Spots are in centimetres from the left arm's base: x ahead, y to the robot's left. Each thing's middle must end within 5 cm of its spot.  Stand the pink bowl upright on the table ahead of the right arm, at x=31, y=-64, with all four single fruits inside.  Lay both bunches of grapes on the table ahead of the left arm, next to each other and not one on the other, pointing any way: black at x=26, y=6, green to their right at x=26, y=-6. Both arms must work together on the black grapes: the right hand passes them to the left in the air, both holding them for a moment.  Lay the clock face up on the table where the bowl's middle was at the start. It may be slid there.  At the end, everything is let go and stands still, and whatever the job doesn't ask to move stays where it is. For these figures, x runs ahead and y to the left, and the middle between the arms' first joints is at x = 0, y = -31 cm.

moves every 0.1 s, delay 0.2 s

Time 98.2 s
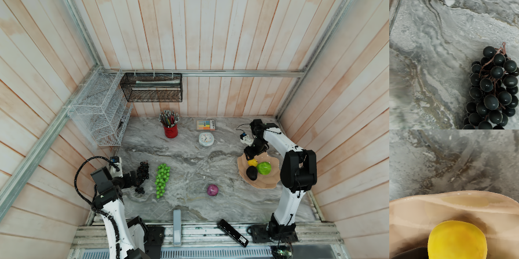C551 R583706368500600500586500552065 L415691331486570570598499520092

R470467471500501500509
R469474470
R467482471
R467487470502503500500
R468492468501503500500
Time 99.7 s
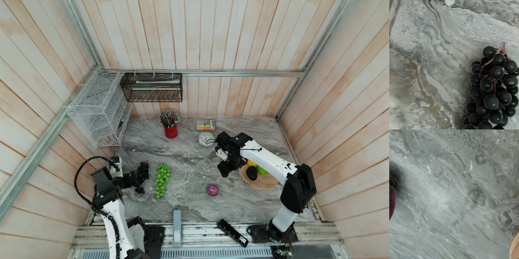C551 R542696336502600498583500555082 L415691331486570570598499520092

R481502486503505502500
R482503487503504501500
R481504487503503501500
R485503490502502501500
R489505493502503500500
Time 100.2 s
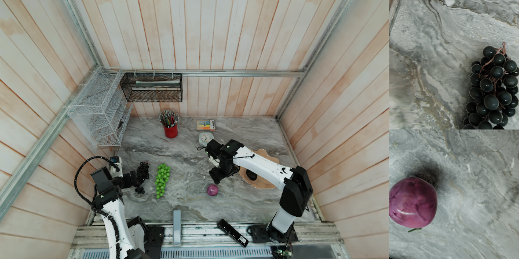C551 R533696328500600498584501554082 L415691331486570570598499520092

R491506495501503500500
R490507494
R490506494
R491506495
R491505495
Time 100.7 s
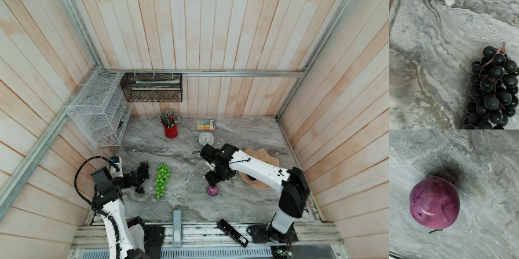C551 R529698325500600499585501553082 L415691331486570570598499520092

R491505495
R492505495
R494503497
R496503499
R498502500
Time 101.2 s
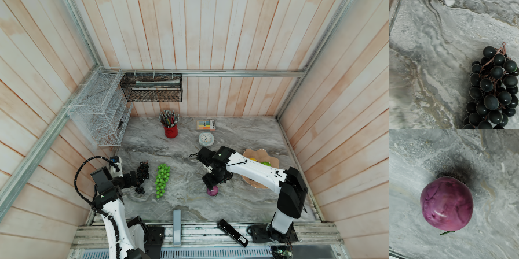C551 R527699323500600499585501553082 L415691331486570570598499520092

R498502500
R498502500
R498502500
R499502500
R500502500
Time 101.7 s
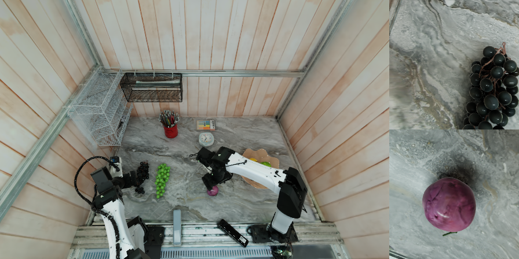C551 R526699323500600499585501552082 L415691331486570570598499520092

hold
hold
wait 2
R500511500
R499522499
R498533498
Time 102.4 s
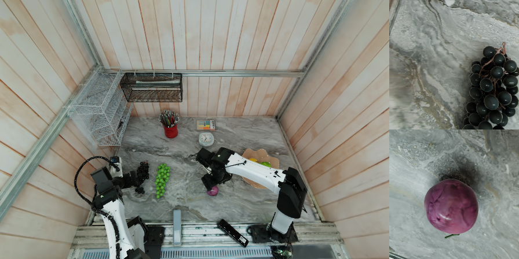C551 R526700323500600499586501552082 L415691331486570570598499520092

R496536500
R494525503
R493522506503501502500
R493519506503500503500
R495521504
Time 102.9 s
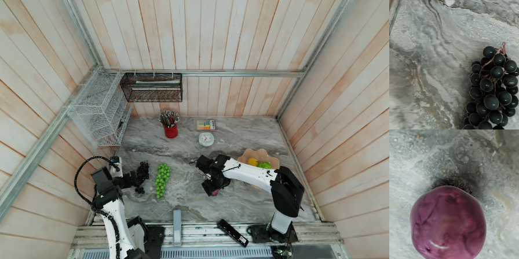C551 R527712321502600498586499552082 L415691331486570570598499520092

R497516503
R496513504
R496511504
R497511503
R498511503
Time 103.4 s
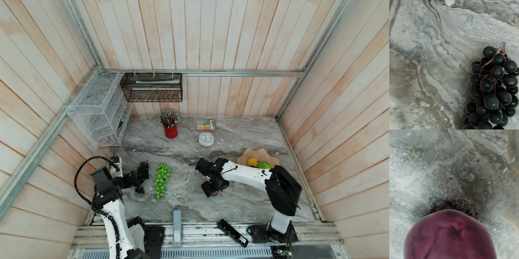C551 R526718322501600499586500552082 L415691331486570570598499520092

R498510503
R499510502
R500510502
R500508502
R499505502
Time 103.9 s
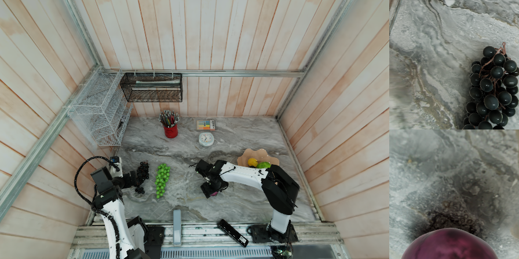C551 R526722322500600500586500552082 L415691331486570570598499520092

R499502502
R500501502
hold
R501501501500500499460
R501501501500500499460
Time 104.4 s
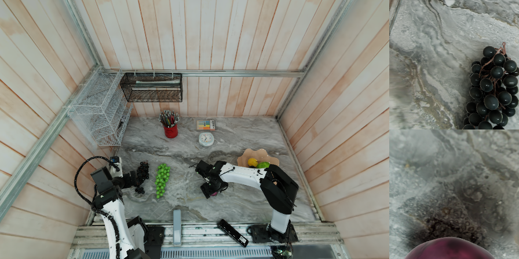C551 R526723322500600500586500552082 L415691331486570570598499520092

R501501501500500499460
R500500501500500499460
R500500501500500499460
R500500501500500499460
hold
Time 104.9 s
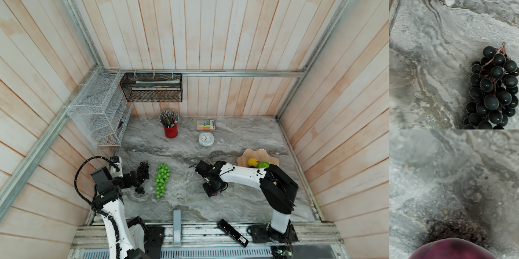C551 R526724322500600500586500552056 L415691331486570570598499520092

hold
hold
hold
hold
R500488501
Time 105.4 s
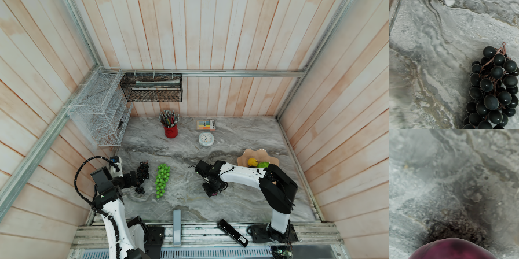C551 R526724322501600500586500552056 L415691331486570570598499520092

R500475501
R502462500
R504452500
R513449499500502503490
R520446500500503503490
R530453501500503503490
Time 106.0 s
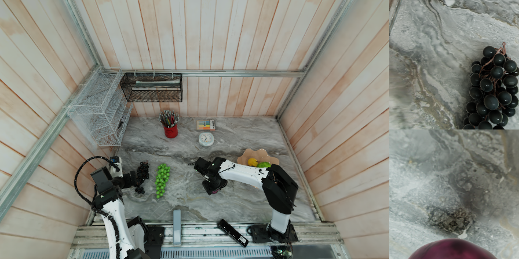C551 R526715323503600500586497552056 L415691331486570570598499520092

R537461504500504503490
R542472504500503502490
R546481502499503502490
R547489501499502501490
R546492501499502502490
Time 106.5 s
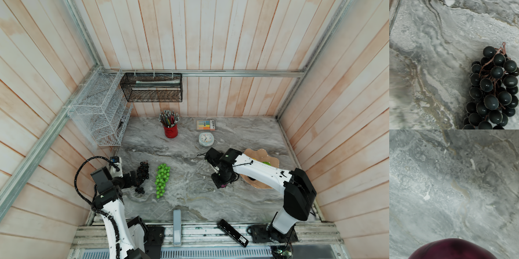C551 R539703327502600501589498546056 L415691331486570570598499520092

R543492502500502503490
R542492503501502503490
R541492503501502503490
R541493503501501503490
R541494503501501503490
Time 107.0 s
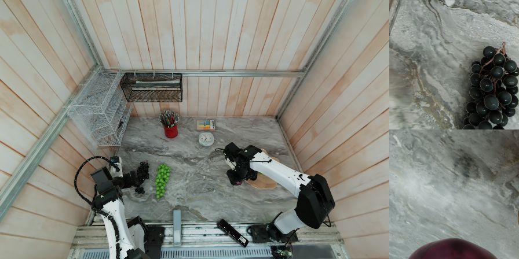C551 R558702330503600500592498539056 L415691331486570570598499520092

R541494503501501503490
R541494503501500503490
R540494503501500503490
R540496502501500503490
R539498501501500503490
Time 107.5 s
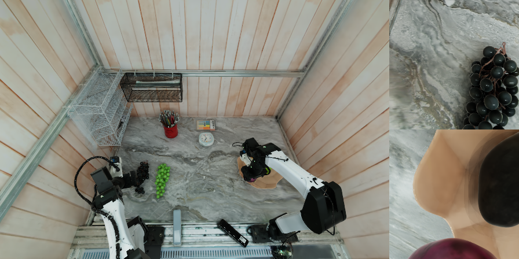C551 R576702334502600499595498532056 L415691331486570570598499520092

R538503501501499503490
R535507503502499503490
R521505503503498503490
R514511503503497503490
R509516504503497503490
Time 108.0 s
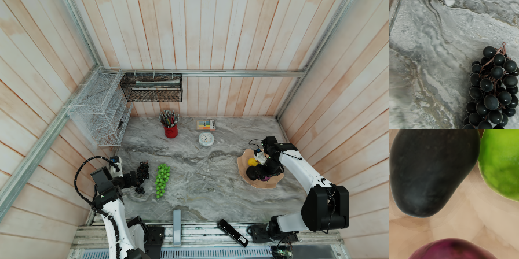C551 R593704335502600498597498526056 L415691331486570570598499520092

R510520503502498503490
R507515504503500503490
R502512505504499503490
R499511504504499503490
R498511503503499503490
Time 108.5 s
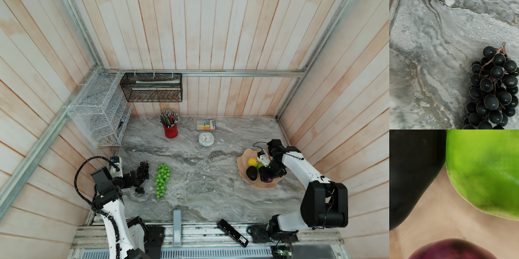C551 R596710336502600498596498528056 L415691331486570570598499520092

R498511502502500503490
R498509502503500503490
R499509501503500503490
R499509501502500503490
R499508501502500503490
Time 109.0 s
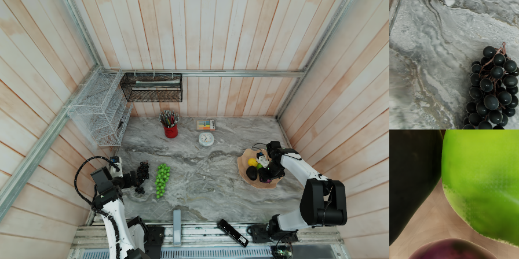C551 R597714336502600499596498528056 L415691331486570570598499520092

R498505502502500503490
R498502501502500503490
R497500500502500503490
R497500500502500503490
R497500499502500503517
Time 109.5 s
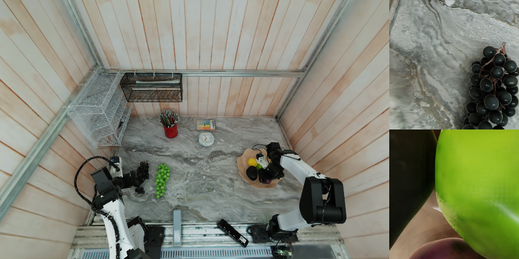C551 R597716337502600499596498528056 L415691331486570570598499520092

R497500499502500503517
R498499499502500502515
R498497501
R498496501
R498497501
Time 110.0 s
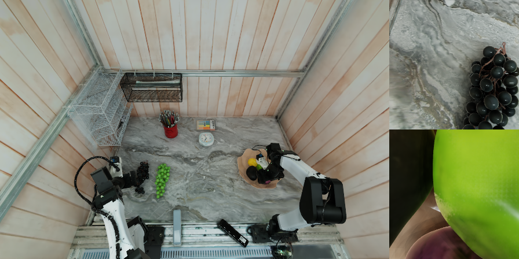C551 R597717336502600499596499528071 L415691331486570570598499520092

hold
hold
hold
hold
R500489500
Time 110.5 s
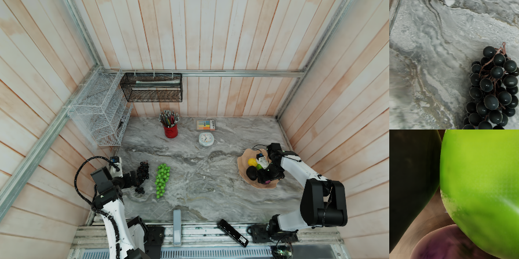C551 R597716336501600501596499528071 L415691331486570570598499520092

R500477500
R499465500
R498456501
R493456497499501500522
R488459491497501500522
R481463487496501500512
R476465485496501500500
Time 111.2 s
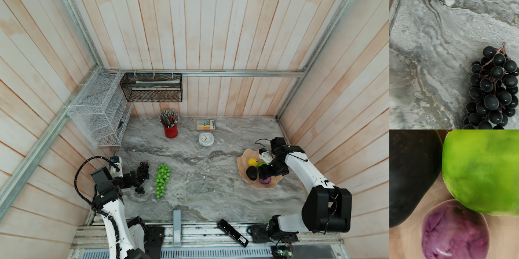C551 R596702338501600504596498528092 L415691331486570570598499520092

R474467484497501500500
R474468485497502500500
R483477488498503500500
R491486492498504500500
R498493495498504499500
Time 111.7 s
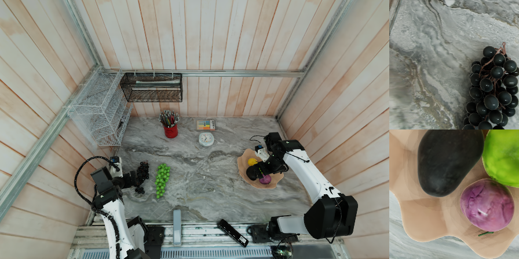C551 R586691334500600503595499531093 L415691331486570570598499520092

R499495498
R499495500
R498495501
R499496501
R499498501
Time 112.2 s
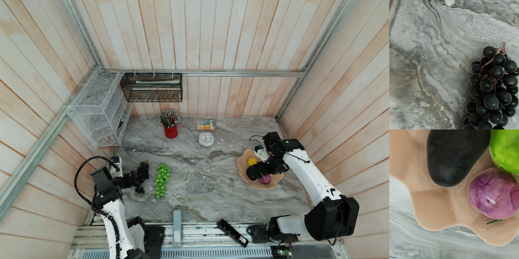C551 R586690332500600501596500528093 L415691331486570570598499520092

hold
hold
hold
hold
hold
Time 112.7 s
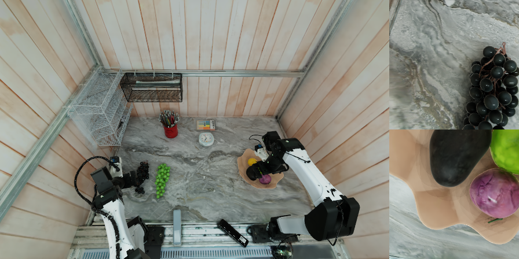C551 R585689332500600501596500527093 L415691331486570570598499520092

hold
hold
hold
hold
hold
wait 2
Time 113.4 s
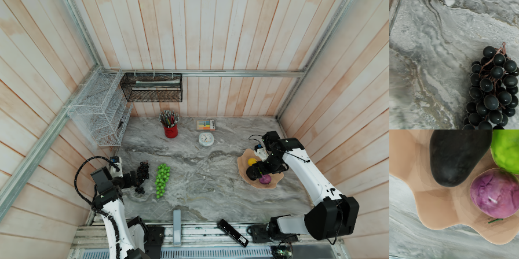C551 R585689333500600500596500527093 L415691331486570570598499520092

hold
hold
hold
hold
hold
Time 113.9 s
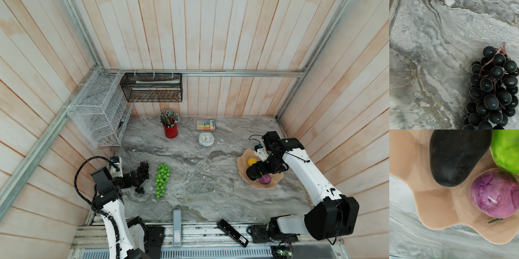C551 R585689333500600501596500527093 L415691331486570570598499520092

done
